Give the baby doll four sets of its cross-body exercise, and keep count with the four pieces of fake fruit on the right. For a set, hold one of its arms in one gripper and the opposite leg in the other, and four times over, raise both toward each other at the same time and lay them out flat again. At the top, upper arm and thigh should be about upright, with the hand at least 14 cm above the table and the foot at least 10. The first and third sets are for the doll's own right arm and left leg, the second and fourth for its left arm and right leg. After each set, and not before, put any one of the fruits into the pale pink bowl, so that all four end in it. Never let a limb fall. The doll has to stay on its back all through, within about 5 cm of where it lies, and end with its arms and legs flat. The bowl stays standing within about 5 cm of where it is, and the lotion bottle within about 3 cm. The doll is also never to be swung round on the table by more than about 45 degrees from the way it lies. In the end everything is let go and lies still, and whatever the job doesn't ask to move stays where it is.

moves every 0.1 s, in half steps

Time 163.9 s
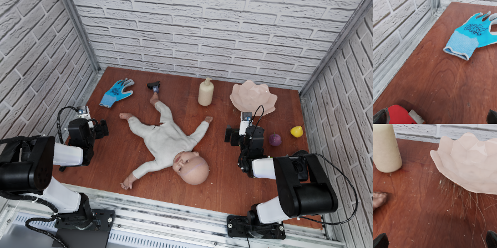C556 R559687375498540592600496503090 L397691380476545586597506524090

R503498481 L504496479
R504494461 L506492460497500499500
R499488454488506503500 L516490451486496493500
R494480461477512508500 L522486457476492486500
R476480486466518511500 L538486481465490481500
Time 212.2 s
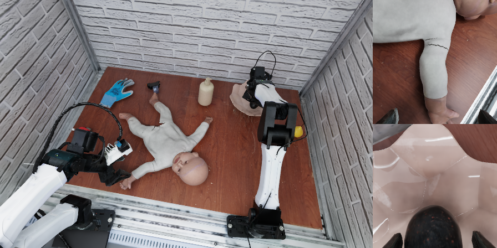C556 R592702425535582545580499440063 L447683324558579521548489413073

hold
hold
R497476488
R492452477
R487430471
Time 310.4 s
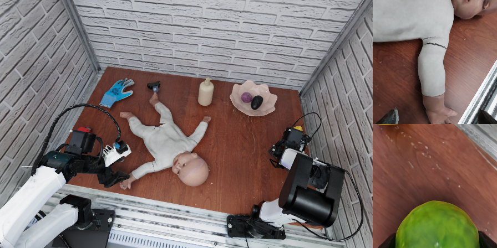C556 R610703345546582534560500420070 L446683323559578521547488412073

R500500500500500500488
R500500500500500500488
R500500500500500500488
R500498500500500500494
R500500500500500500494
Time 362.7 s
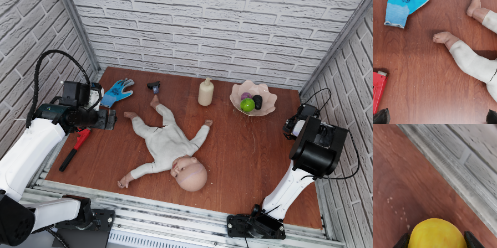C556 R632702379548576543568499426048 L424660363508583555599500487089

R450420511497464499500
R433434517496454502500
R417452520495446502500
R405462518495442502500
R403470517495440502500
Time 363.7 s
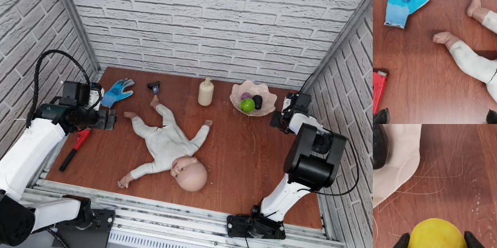C556 R607691385518581555596497473048 L424660363508583555599500487089

R427458561499438503500
R428476560494438505500
R430496560490438507500
R431504557488438508500
R436512557488438508500
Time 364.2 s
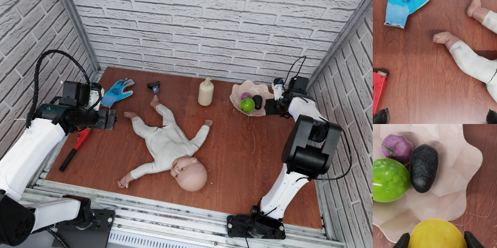C556 R597684400497582558599496510048 L424660363508583555599500487089

R441518559488438508500
R455540542490450507500
R467554519491462509500
R473556499491472509500
R479544498495480509500
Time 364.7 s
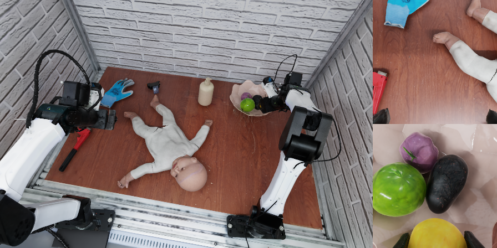C556 R593692407483585550594499533048 L424660363508583555599500487089

R482530504501486506500
R483522506502490505500
R485524505502492505500
R485530500501494506500
R484534498501494508500
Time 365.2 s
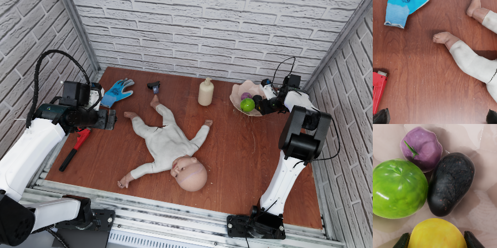C556 R593694407483585550594498535048 L424660363508583555599500487089

R485534500500494509500
R485532500500494509500
R486524502501494506500
R486518502501494506500
R486514502501494506500
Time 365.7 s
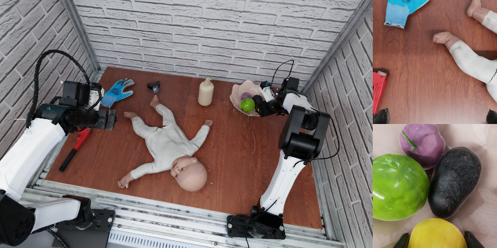C556 R592697407482585550593499535048 L424660363508583555599500487089

R486514502501494506500
R485514500501494506500
R485514500499494507500
R488514497499496507500
R490510498498496505500
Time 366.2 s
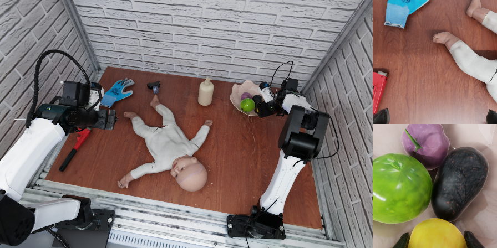C556 R591699407480584550593501537048 L424660363508583555599500487089

R495502498
hold
hold
hold
hold
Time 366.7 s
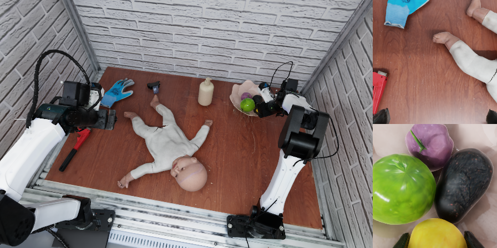C556 R591699407478584550592501538048 L424660363508583555599500487089

R499500498500500500516
R499500498500500500516
R500500500500500500511
hold
hold
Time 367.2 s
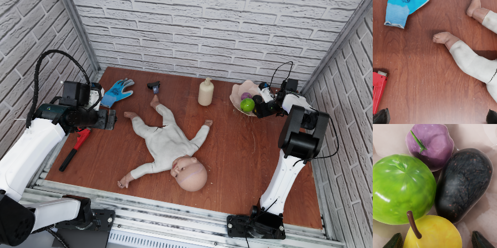C556 R591699407478584550592502538063 L424660363508583555599500487089

hold
R501478487
R501456473
R504430465
R509402465
R515384474505512498500
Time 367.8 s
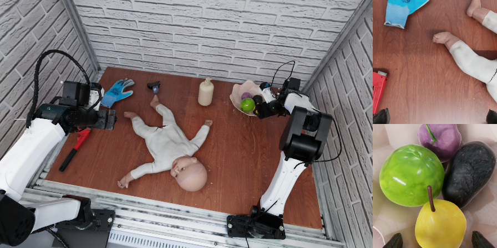C556 R590696403477585547592503539063 L424660363508583555599500487089

R518378481505522498500
R501384482507532497513
R489390476507540497513
R472404467506544495518
R455420459505544496511
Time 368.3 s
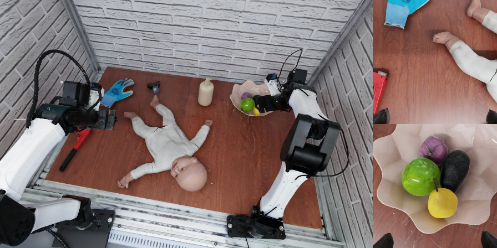C556 R588678397486584552597503523084 L424660363508583555599500487089

R454436461503544497509
R467444466505542496500
R481448473506540495500
R499458483506530495500
R488450479507534497500
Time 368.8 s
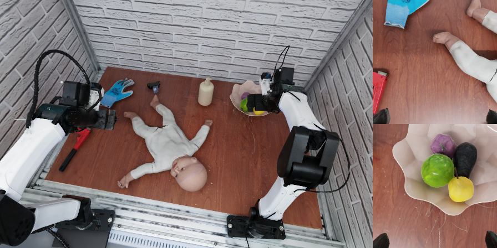C556 R579671392495585553600502506089 L424660363508583555599500487089

R473444473507538497500
R473448475507532497500
R491454484509524496500
R514468492506518495500
R524480494506516493500
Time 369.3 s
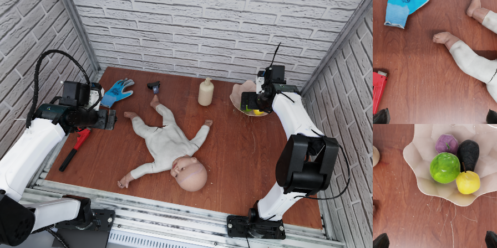C556 R572667389500585553600502497089 L424660363508583555599500487089

R520480495506512495500
R519478498506510495500
R515478500507508497500
R512478501507506497500
R505484502505502498500
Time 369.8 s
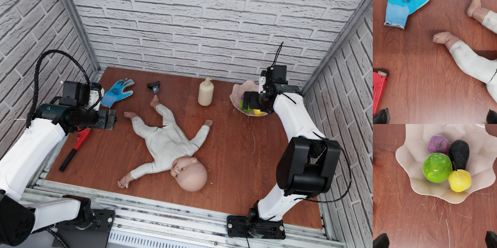C556 R574665388504584554600501492089 L424660363508583555599500487089

R502492504
R500500504
R498500505
R498500505
hold
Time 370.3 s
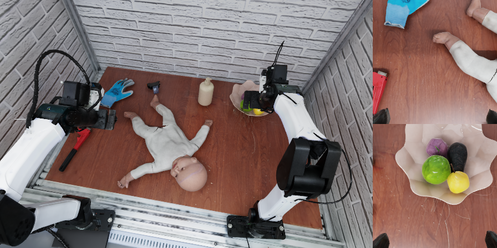C556 R575664388505583555600500491089 L424660363508583555599500487089

hold
hold
hold
hold
hold
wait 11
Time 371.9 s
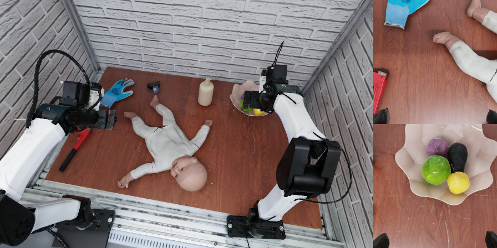C556 R575665388505583555600500492089 L424660363508583555599500487089

hold
hold
hold
hold
hold
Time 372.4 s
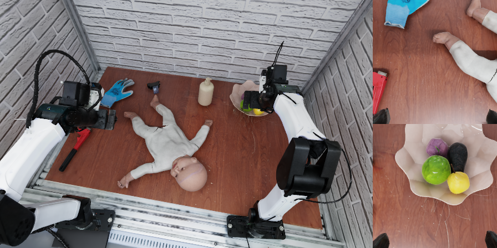C556 R575665388505583555600500492089 L424660363508583555599500487089

done
